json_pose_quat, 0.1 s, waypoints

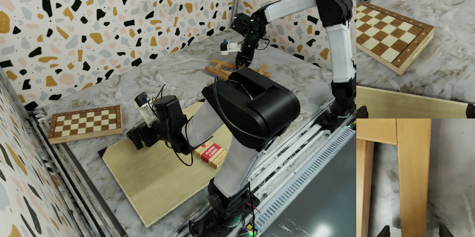R 427 -250 21, 18 9 -98, 53 -85 2, 49. L 360 322 67, 87 12 -48, 12 -99 -2, 95. Camera -136 583 637, 55 -46 -70, -64 -77 0
{"right": {"position": [0.427, -0.250, 0.021], "rotation": [0.018, -0.957, -0.273, -0.098], "gripper": 0.049}, "left": {"position": [0.360, 0.322, 0.067], "rotation": [0.041, -0.858, -0.046, -0.510], "gripper": 0.095}}

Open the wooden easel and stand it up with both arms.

{"right": {"position": [0.425, -0.251, 0.017], "rotation": [0.018, -0.960, -0.260, -0.099], "gripper": 0.048}}
